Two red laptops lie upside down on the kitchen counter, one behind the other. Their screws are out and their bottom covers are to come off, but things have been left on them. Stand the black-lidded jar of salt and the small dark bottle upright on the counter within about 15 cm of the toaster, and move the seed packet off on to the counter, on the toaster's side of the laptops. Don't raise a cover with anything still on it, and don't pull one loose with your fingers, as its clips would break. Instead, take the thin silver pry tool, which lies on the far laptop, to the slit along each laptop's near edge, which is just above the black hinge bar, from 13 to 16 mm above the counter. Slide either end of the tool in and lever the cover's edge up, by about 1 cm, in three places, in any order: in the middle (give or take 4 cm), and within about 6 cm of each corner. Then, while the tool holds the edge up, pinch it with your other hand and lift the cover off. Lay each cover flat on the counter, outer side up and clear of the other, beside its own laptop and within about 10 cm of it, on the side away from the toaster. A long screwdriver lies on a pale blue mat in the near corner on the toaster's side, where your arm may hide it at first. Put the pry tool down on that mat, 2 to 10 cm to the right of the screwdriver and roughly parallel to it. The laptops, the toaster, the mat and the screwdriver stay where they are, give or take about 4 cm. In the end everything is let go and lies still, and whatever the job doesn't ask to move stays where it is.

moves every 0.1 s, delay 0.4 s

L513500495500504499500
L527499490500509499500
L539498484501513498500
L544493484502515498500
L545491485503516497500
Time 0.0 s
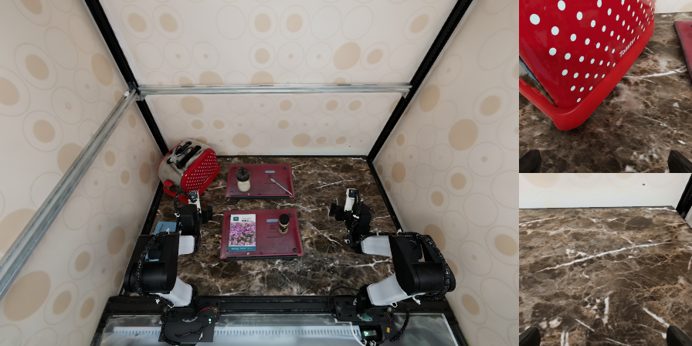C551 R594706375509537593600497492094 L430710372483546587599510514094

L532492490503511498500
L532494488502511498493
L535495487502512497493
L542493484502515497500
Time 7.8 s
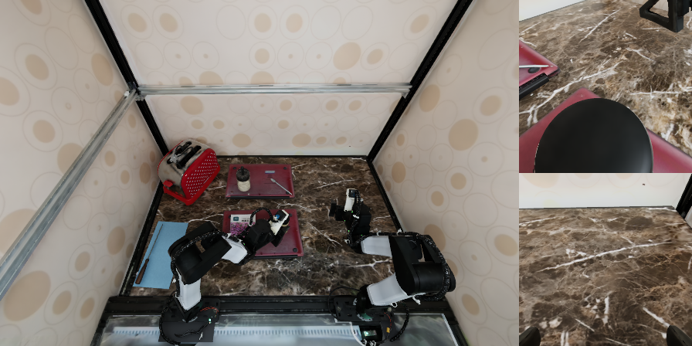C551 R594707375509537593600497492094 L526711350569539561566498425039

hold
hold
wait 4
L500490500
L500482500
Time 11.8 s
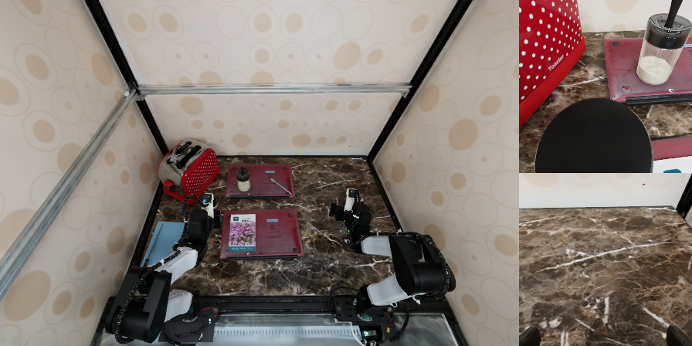C551 R594707375509537593600497492094 L449700364506541591600498494039

L465510509504491501490
L474512509506493501490
L484508508506496501490
L492508506507499501490
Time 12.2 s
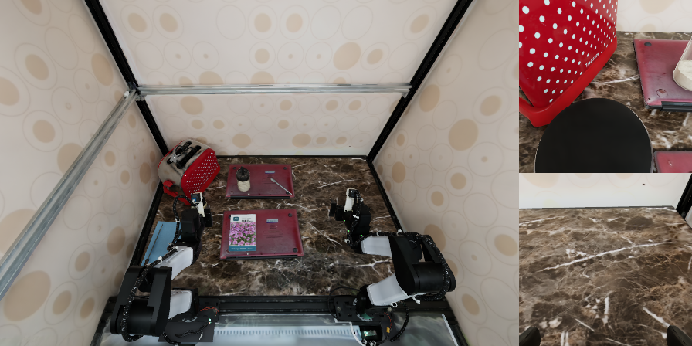C551 R594707375509537593600497492094 L438702365495542591600498506039

L496504505508500502490
L497505505508500502490
L498506503507500501490
L498500504508500501490
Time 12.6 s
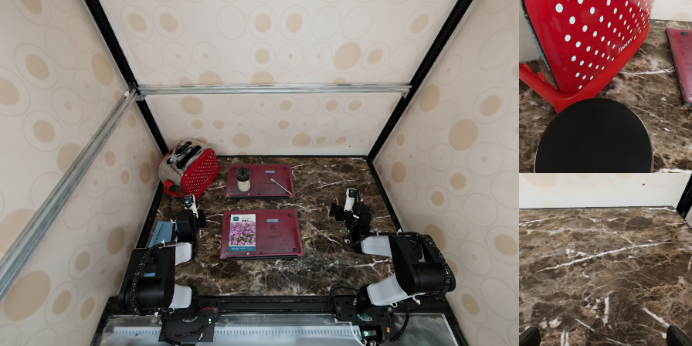C551 R594707375509537593600497492094 L430709367487545589599498515039

L498497504508500501490
L498497504508500501490
L498499503507500501490
L498501501506500501490
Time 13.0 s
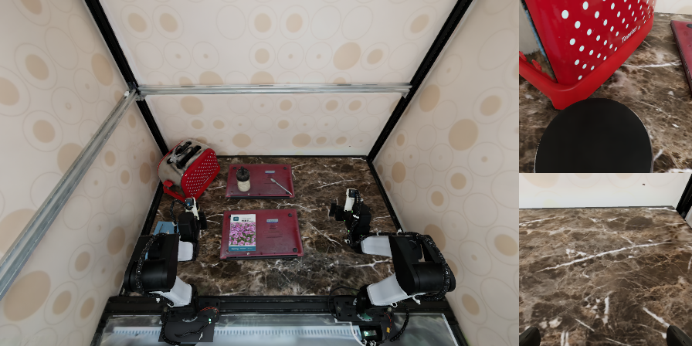C551 R594707375509537593600497492094 L429714367487544589599498515039

L498502501505500501490
L498502499504500501490
L498501498
L498501497
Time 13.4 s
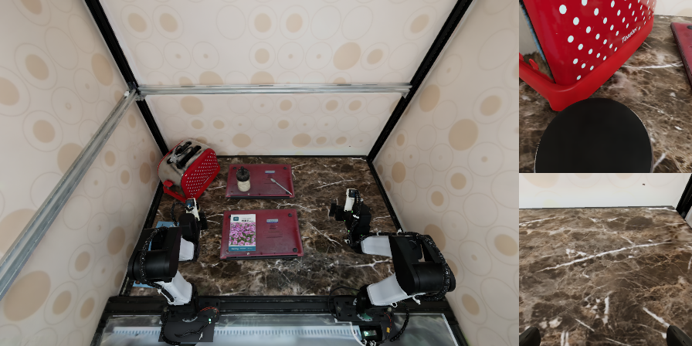C551 R594707375509537593600497492094 L429715368487542590599498515039

L498502497
L498502497
L499501497
L499501498
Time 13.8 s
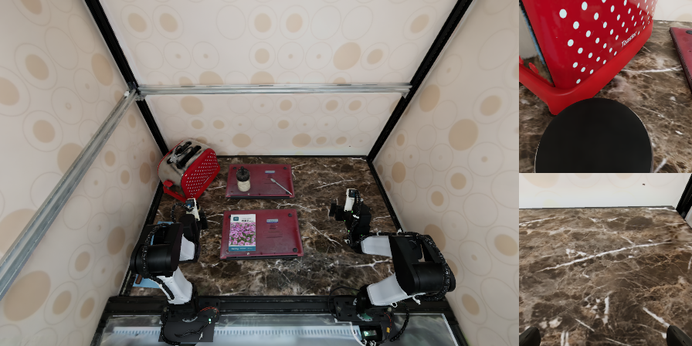C551 R594707375509537593600497492094 L429715369487539591599498515039

L499501499
L500501499
hold
hold
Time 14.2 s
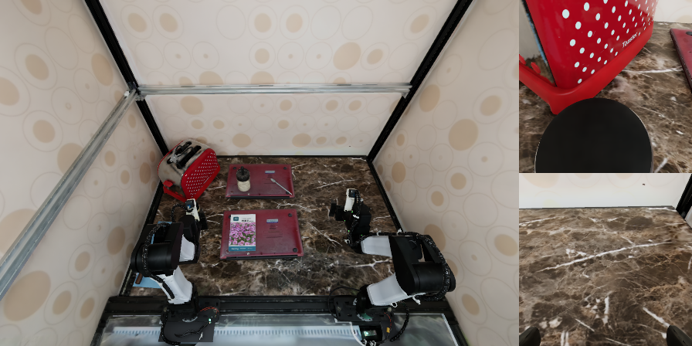C551 R594707375509537593600497492094 L429715368487538592599498515039

hold
hold
R492500504498497499495 L501501500499501500522
R484500508496494499495 L500501500499501500522
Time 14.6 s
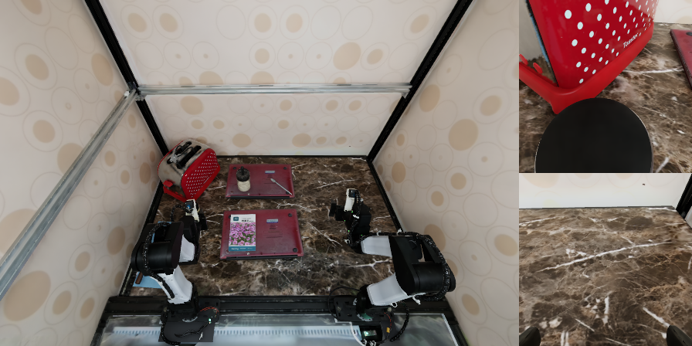C551 R594707375509537593600497492094 L429715368486537592599498515039

R471500514493489498488 L500501500499500500516
R461499519491486497491
R456502520489483496487 L501498492
R456506518487483495491 L502495484498500500500
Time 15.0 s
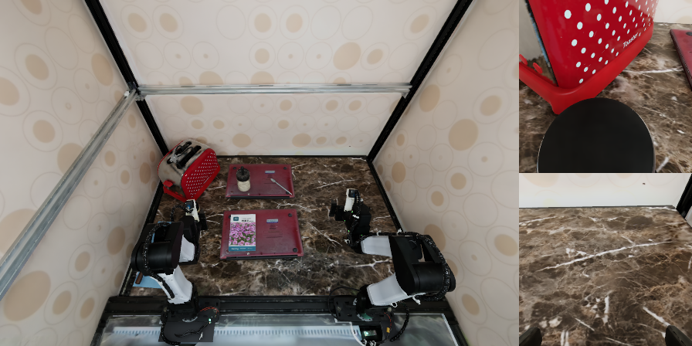C551 R594707375508538592600497492091 L429715368487537592599498515051

R457509516486483495486 L504490471
R457510514485483494490 L506485465498500500500
R456510514485482494486 L519486469498504499500
R456510513485482494491 L530491475497507499500
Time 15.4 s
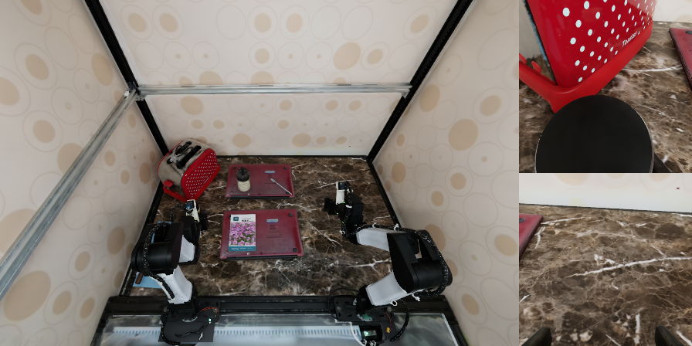C551 R584704381499541591600495504078 L429716368487538592599499515059

R469510506488487496495 L526502484495506499500
R474510503489488496491 L527509490495506499507
R476511502489489496491 L529509496496506499507
R471508508490488496495 L537504499499509499500
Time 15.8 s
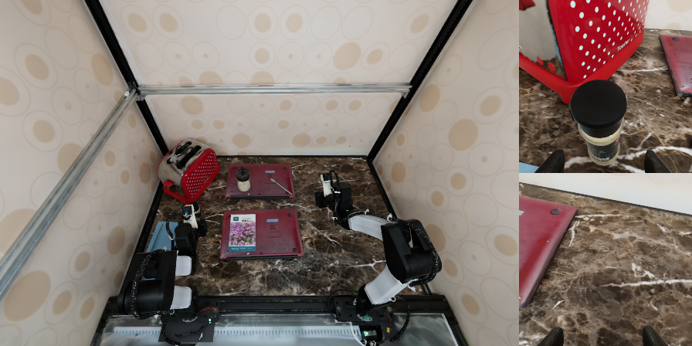C551 R569704389484552584597492523058 L432708358490535593599498512059

R467506510490486497491 L540499506501509499506
R465508509490486496492 L537494514503508499506
R469509506490487496500 L531488520505506499500
R470512505489487496500 L527480531508505498508
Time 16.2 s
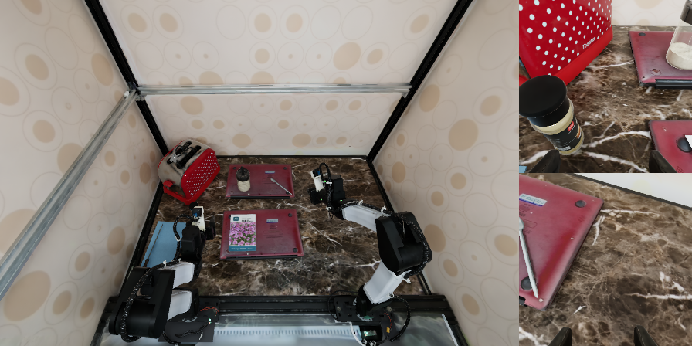C551 R563706392478560577594492533048 L441707356499536593600498502066

R470514504489486496500 L525478538508504498508
R471514505490487497500 L525481539507504498500
R470515504490487497493 L526482540507505498507
R469515503489487497493 L526484540506506498507
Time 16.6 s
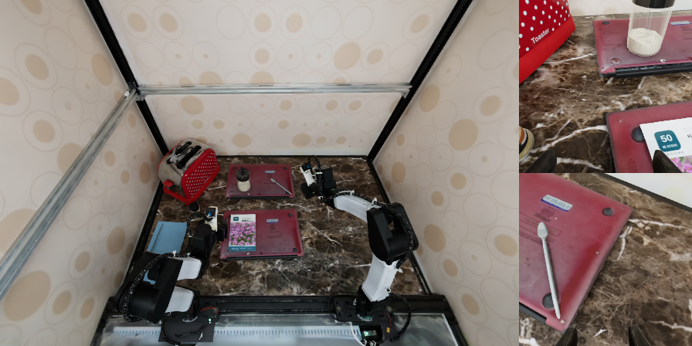C551 R552706398470566569589493546040 L456710357512539591599499487073

R470514504490487496500 L525486539505506498500
R478512500491489497500 L521487529505506499500
R482513496492490497500 L519490524504506499508
R485513496492492497500 L517493520503505499508
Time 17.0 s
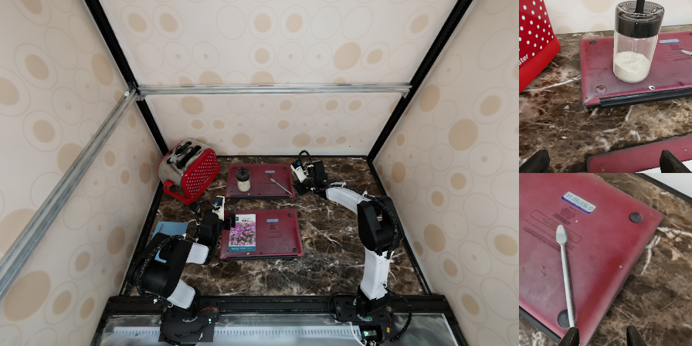C551 R543709402465572560583495555035 L462708369516536592599499484084

R484511498493492498500 L517493521503505499500
R484510498494493498500 L516492519503504499500
R486509496494493499500 L514493515503504500500
R488508496495494499500 L513494512502503500500
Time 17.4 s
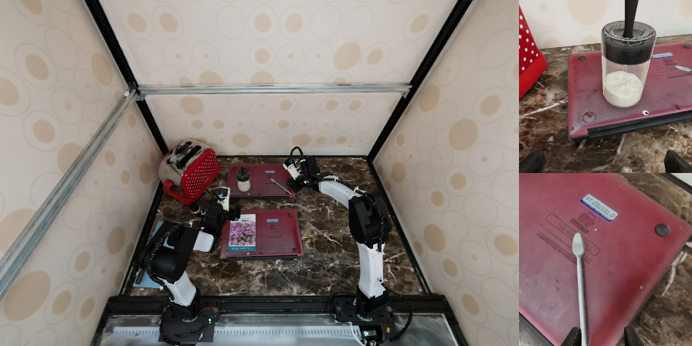C551 R537711405461576553578496563034 L467706378520533592598498479091

R489508496495495499500 L512496511501503500500
R489508496495495499500 L512496511501503500500
R489508497496495499500 L511497511501503500500
R489507497496495499500 L511499510500503500500
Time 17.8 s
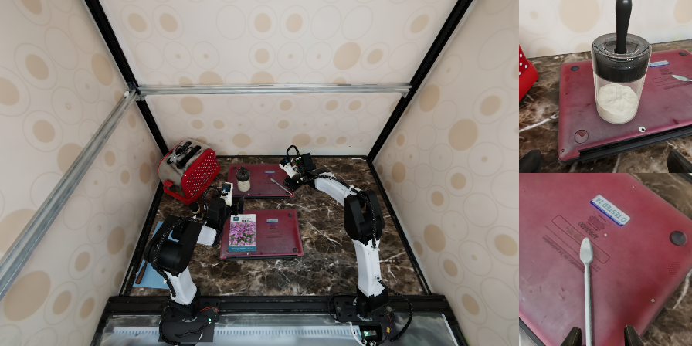C551 R534712407460578548575497566034 L469705383522531592597498477093

R491507495496496499500 L510500507
R493506495497496499500 L508499505
R494505494497497499500 L507500503
R495505495497497499500 L507500502
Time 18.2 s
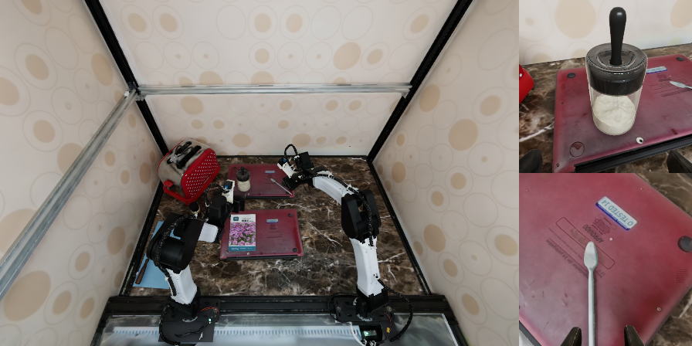C551 R532713407459579546573499568034 L471704386524530592597498475093

R495505496497497500500 L506499502
R495504496498497500500 L506499502
R495505496498498500500 L505500502
R497504496 L504500502
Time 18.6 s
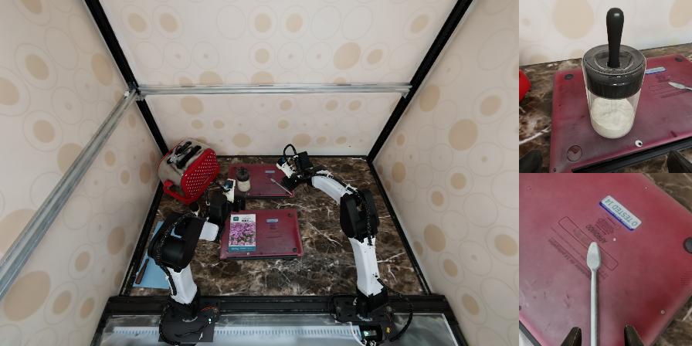C551 R531714407459580544572499569034 L472704387525530592597498475093

R498502498 L502501501
hold
hold
R501499502
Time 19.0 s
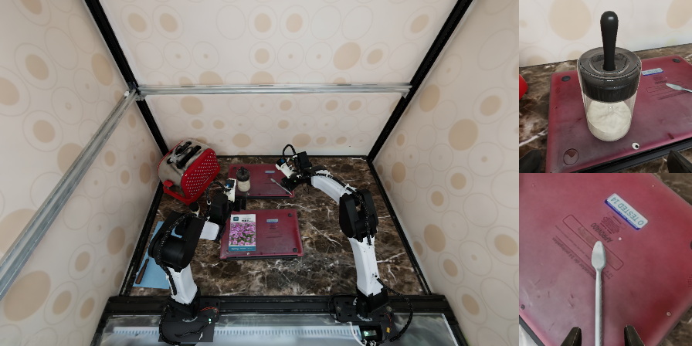C551 R531714407458580543571500570034 L473703388526530592596498474093

R501499502
hold
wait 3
R499506501 L502501507
R498511501501501500500 L505503515
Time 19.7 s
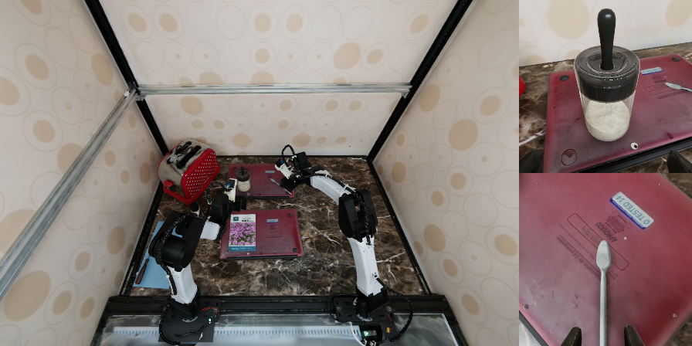C551 R530715406458581541571500571034 L474704388526530592596498473093

R497514501 L508506526
R497514501 L510508529
R498513499 L507507521
R499514498 L506507518
R499513497 L505506516
R499513496 L505506518
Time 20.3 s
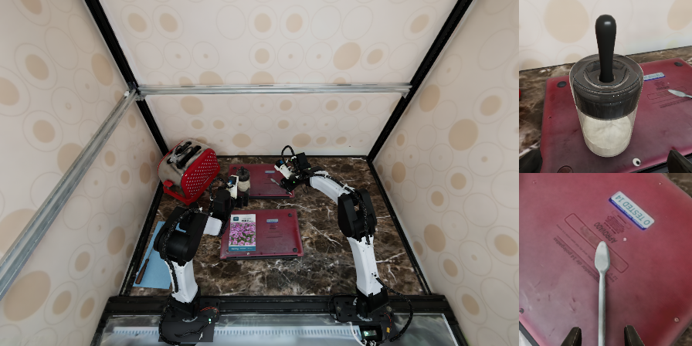C551 R529716407458580542571500571034 L476704394526530592596498473093

R499512496 L504506512
R499512496 L503506509
R499511497 L502506508
R499511496 L502505509
